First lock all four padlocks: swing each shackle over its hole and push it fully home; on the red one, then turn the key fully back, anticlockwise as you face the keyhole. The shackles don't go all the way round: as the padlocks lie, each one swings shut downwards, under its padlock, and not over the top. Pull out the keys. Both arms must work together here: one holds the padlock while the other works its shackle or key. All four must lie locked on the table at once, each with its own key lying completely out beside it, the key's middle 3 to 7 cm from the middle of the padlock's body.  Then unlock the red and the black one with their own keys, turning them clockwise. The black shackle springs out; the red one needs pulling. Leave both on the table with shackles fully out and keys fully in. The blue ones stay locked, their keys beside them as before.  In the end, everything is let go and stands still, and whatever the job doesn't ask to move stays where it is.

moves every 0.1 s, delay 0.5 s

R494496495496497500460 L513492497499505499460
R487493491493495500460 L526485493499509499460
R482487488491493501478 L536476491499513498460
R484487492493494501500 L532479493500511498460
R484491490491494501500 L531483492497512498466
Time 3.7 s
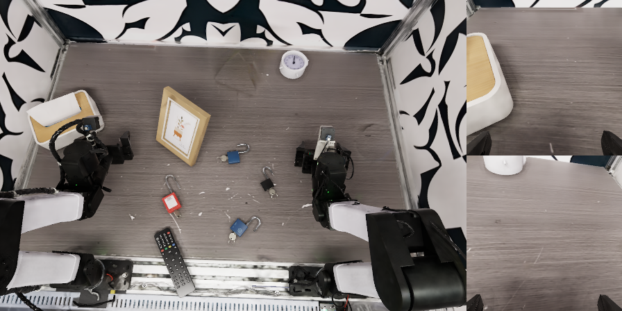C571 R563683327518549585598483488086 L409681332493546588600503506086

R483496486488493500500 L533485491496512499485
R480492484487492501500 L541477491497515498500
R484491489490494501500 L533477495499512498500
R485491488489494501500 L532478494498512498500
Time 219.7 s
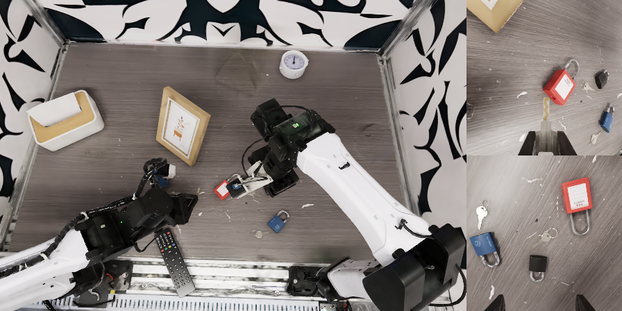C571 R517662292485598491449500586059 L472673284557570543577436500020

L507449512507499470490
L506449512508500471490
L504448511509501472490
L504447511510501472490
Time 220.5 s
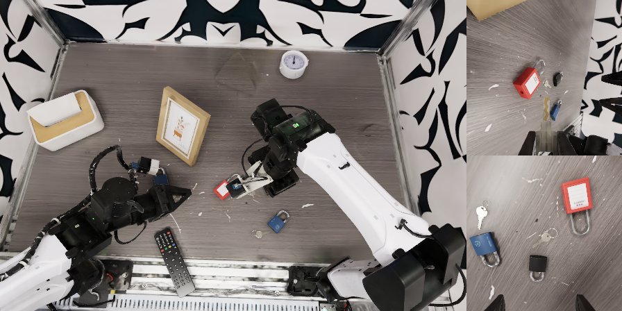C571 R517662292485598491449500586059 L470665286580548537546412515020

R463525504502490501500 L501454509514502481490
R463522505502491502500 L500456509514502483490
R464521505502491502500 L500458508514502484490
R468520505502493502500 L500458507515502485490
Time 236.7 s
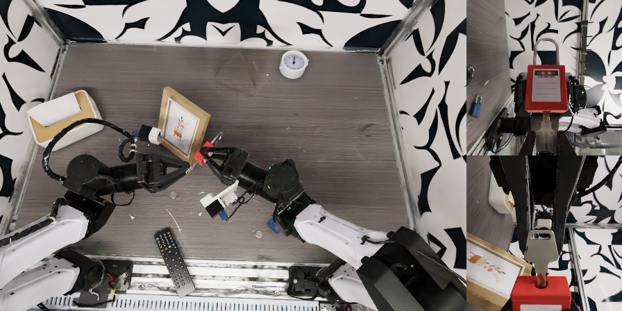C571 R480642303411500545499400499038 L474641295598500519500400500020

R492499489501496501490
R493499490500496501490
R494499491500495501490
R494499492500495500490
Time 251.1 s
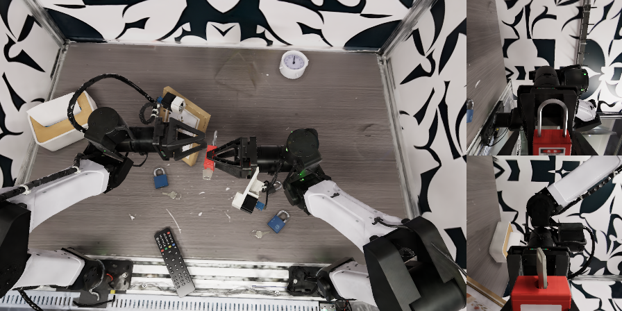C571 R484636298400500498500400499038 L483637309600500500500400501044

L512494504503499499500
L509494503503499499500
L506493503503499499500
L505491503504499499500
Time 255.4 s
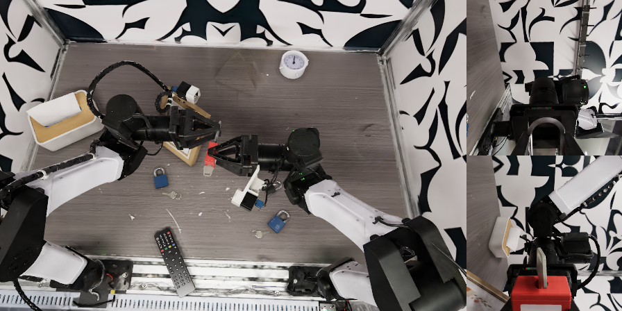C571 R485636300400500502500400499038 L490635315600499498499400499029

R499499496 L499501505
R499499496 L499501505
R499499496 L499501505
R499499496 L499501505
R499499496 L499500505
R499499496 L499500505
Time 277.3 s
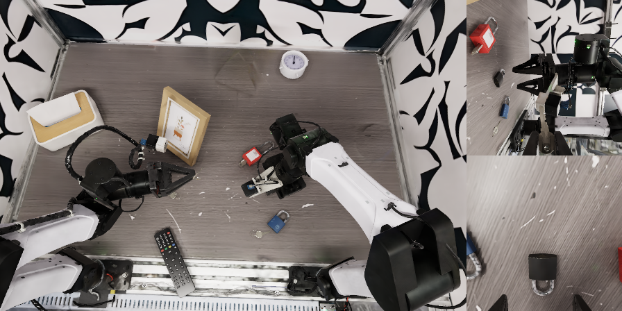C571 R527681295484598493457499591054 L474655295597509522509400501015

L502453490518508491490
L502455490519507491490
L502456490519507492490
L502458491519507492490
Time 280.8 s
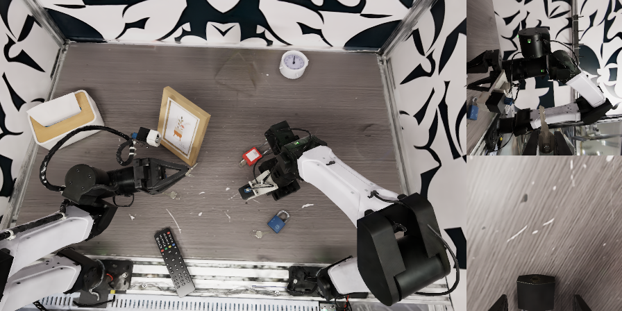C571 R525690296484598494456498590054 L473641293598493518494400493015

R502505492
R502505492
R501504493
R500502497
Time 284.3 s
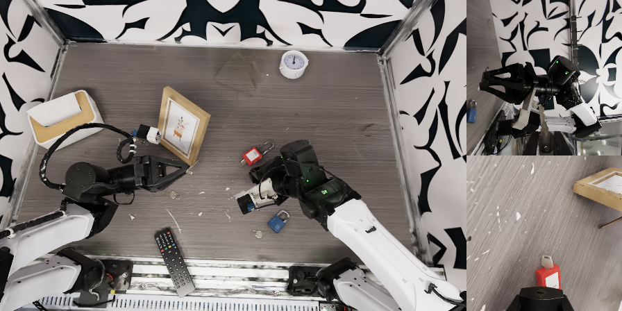C571 R511669299444574537461438568031 L473640295598492518494401491015

R472440518531492525490 L503504502
R472442516530492525490 L504504502
R473442514530491524490 L504503502
R474439514531491524490 L503501501
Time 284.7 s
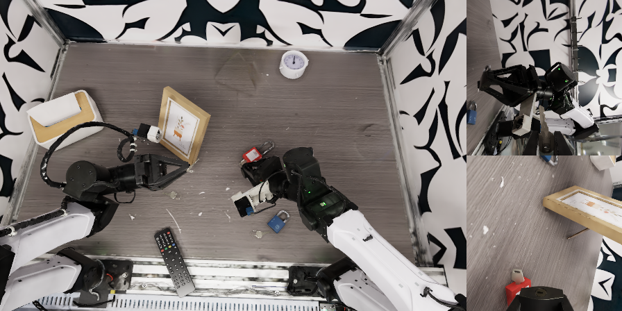C571 R504664302430554546470419550031 L474640295598493518494401492015

R476438512531491523490 L502500502
R478440509529492522490 L502500502
R484445505524494518490 L503501501
R486450502520496516490 L503500501
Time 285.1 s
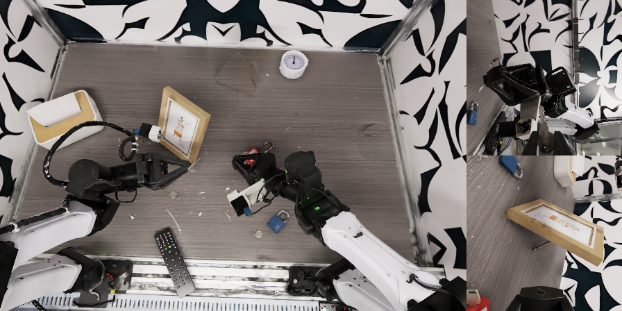C571 R497659306420534549480407531031 L474641296598493518495400493015

R487455501517497514490 L504500502
R487461502514498512490 L503500503
R492465503512499510490 L503501502
R493464504511500509490 L503501502
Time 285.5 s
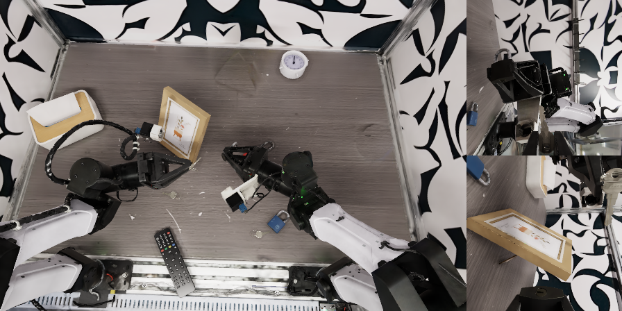C571 R492653308414517548489402515031 L475641297598493519495400493015

R492464505510501509490 L503501502
R490466505509501509490 L504501503
R491466507509502509490 L504501502
R494466509509503509490 L503500501
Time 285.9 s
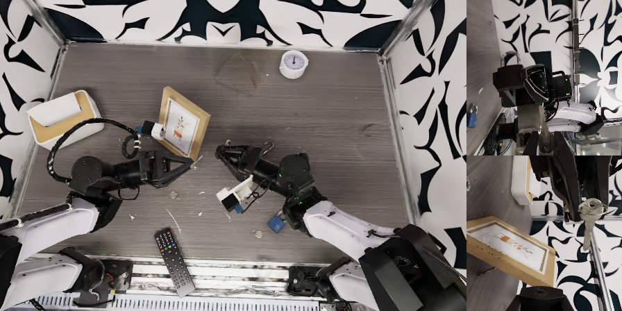C571 R488651307411510545493401508031 L475641298598493518495400493015

R497465509509503509490
R498465509509503509490
R498465509509502509490
R498465509509502509490
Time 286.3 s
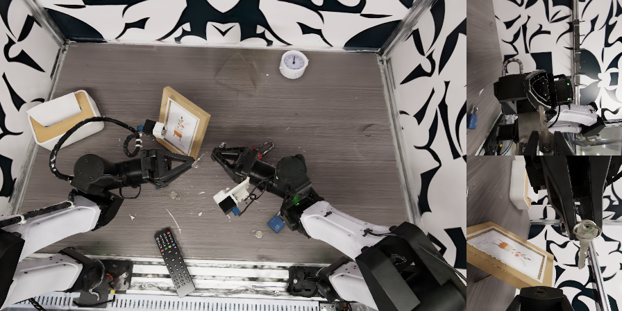C571 R486650306410510543493401507031 L476641299598494518495400493015

R498465509509502509490
R499469507508502508490
R500478504506501506490
R501487502504501503490
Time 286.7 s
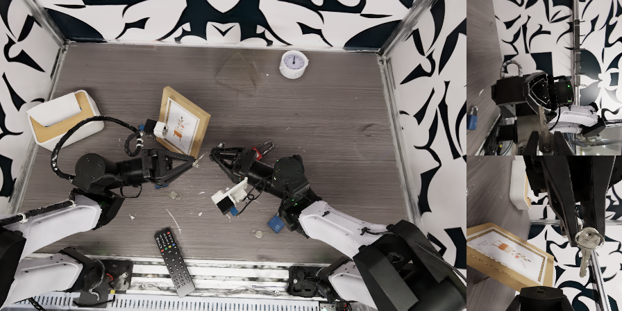C571 R486650306411509545493400507031 L476641299598493518495400493015

R501492501
R501495501
R501497500
R501498500
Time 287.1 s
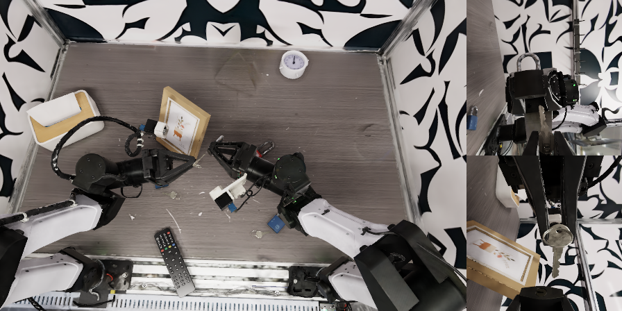C571 R485644308411502546499400501031 L477641299598493518494400492015

R501498500
R500498500
R500498500
hold
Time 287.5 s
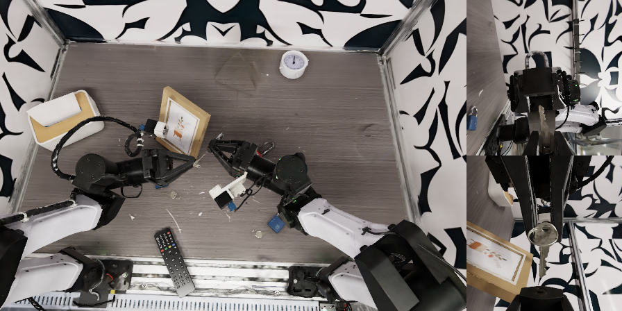C571 R485642308411500546500400499031 L477641299598493518494400492015

hold
hold
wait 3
R498502498499500500490
R496502495498500501490
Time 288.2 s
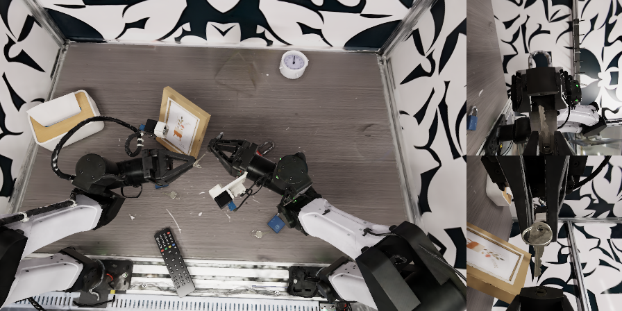C571 R485641309411499546500400499031 L477641299598493518494400492015

R495502494497500501490
R495502494497499501490
R498502496497500501490
R499503498
R499503498
R499503497
R499503497
R499503497
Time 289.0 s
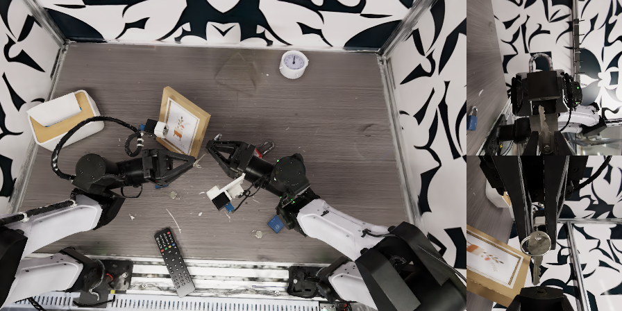C571 R484641308411499546501400499031 L477641299598493518494400492015

R500503498
R501503498
R501503499
R501503499
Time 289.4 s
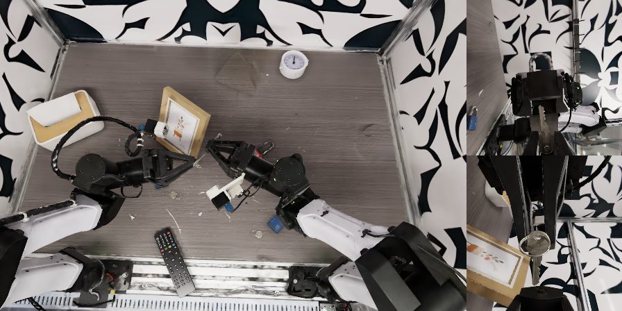C571 R483641308411499546501400500031 L477641299598493518494400492015

R501502499
hold
hold
hold
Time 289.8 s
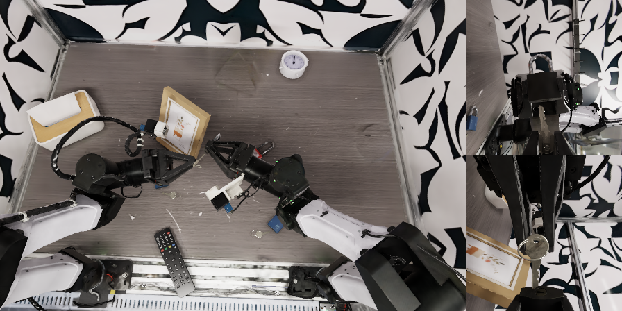C571 R483641307411499546502400501031 L477641299598493518494400492015

hold
R499500499
R499501498
R498501497
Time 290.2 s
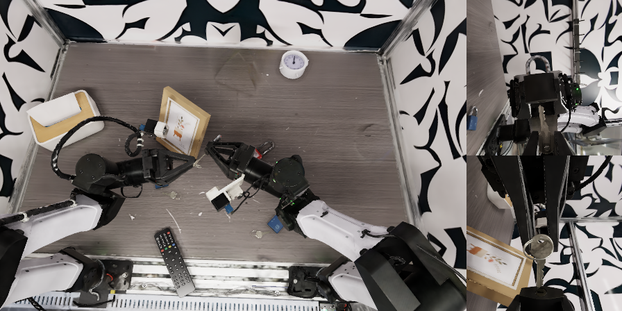C571 R484642307411500546501400502031 L477641299598493518494400492015

R497500497
R496498497
R496498497
R497498497
R498498498
R498498497
R498498497
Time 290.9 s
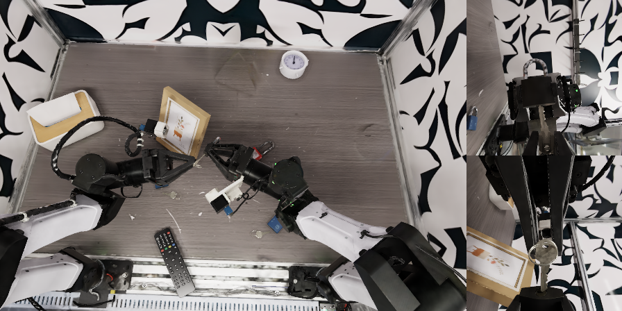C571 R483643306412500547501400502031 L477641299598493518494400492015

R498498497
R498498497
R498498497
R498499497
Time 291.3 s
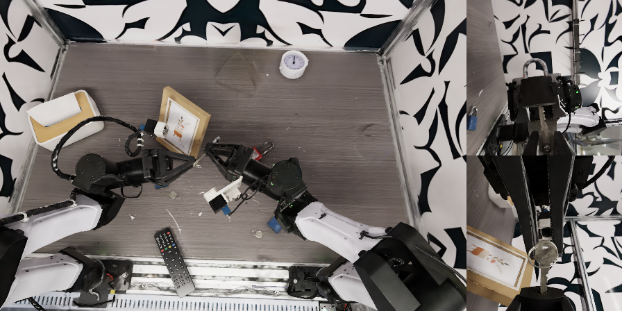C571 R483643307412500548501400502031 L477641299598493518494400492015

R498499498
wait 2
R501501502
R501501503
R499501500500500500490
R497501497500499500490
R496500495500498500490
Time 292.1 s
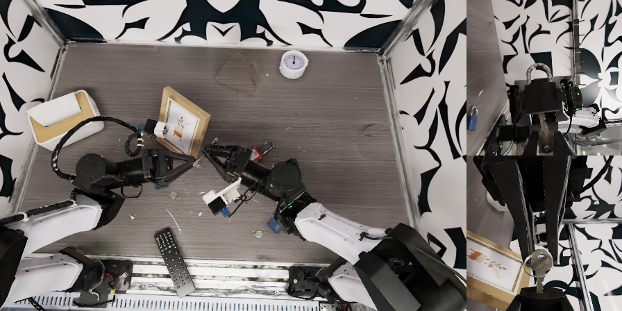C571 R482642305411499546502400501031 L477641299598493518494400492015

R494500493
R494500492500497500490
R494500492
R494500491
R494500492
R495500493500497500490
R495500493500497500490
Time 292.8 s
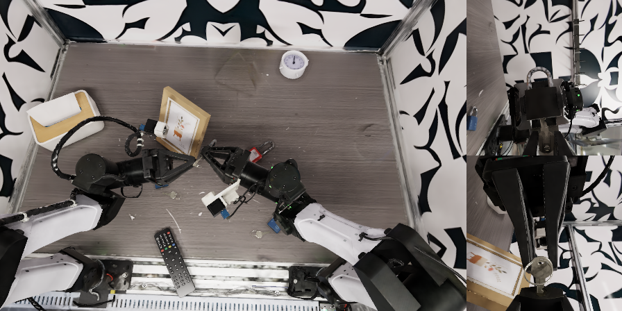C571 R481642304411499545502400501031 L477641299598493518494400492015

R495500493500497500490
R495500493500497500490
R495500493500497500490
R496500494500497500490
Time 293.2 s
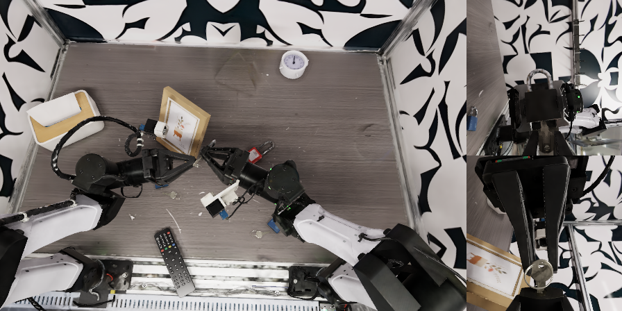C571 R481642304411499546502400501031 L477641299598493518494400492015

R496500494500497500490
R497500495500497500490
R497500495500497500490
R497500495
R497500496
R498500496
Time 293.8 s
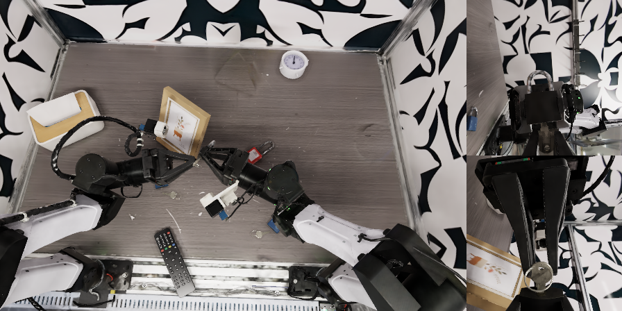C571 R480642303411499545502400501031 L476641299598493519494400492015

R498500497
R498500497
R499500497
R499500498
R499500498
R499500498
hold
R499500498
R498500498
R499500498499499498490 L500500500504500505490
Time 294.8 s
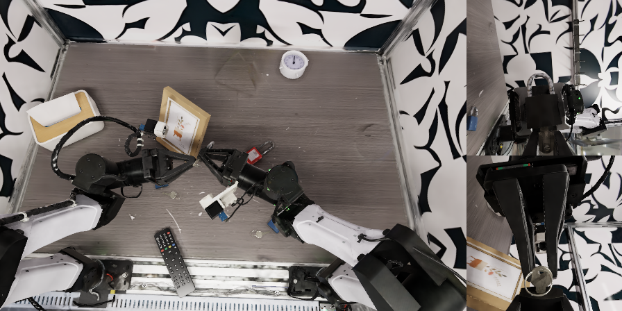C571 R480642303410499544502400501031 L477641299598493518494400492015

R499500498497499495490 L500499500508500509490
R499499499496499494490 L500498500511500514490
R499499500495499492490 L501497502513500516490
R499501502494500491490 L500500503513499517490
R499506502493500490490 L500505503513499518490
R499508502492500489490 L501507503513498518490
R499508502493500489490 L501506503513498519490
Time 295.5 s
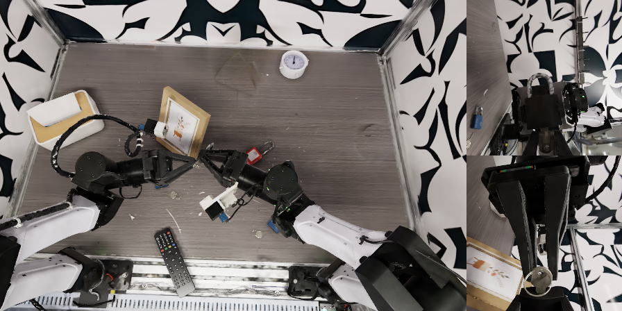C571 R480642302410501543500400503031 L477641298599498517500401487015

R499506502493499490490 L501504503514497519490
R500503502494499490490 L501502503516498519490
R500502502496499492490 L501501502513498513490
R500500501498499495490 L500500502509499508490
